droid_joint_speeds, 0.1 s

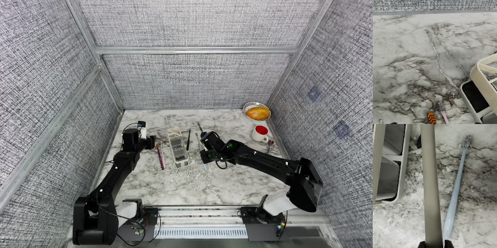R joints 49 87 64 -39 6 26, 261 -36 129, 40 28 -87, 38 -92 -12, 13. L joints 0 66 38 -5 10 1, 359 269 169, 83 -20 -53, -17 -98 9, 60. Camera -127 57 853, 65 0 -76, -1 -100 -1

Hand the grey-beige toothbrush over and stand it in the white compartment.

[-0.07, -0.03, -0.02, 0.23, -0.10, -0.26, 1.00, -0.11, -0.12, 0.18, -0.23, 0.18, -0.11, 0.44]
